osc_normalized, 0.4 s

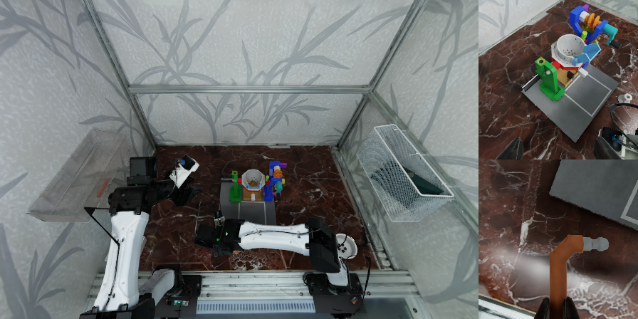R 130 112 93, 27 10 -96, 33 -94 0, 12. L 253 207 323, 52 -62 -59, -76 -65 1, 55. Camera -111 61 894, 64 -1 -77, -1 -100 0

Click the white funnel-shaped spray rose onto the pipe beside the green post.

[0.105, -0.190, 0.294, 0.085, 0.038, 0.028, 1.00, 0.082, -0.155, -0.053, 0.039, -0.012, -0.116, -0.20]
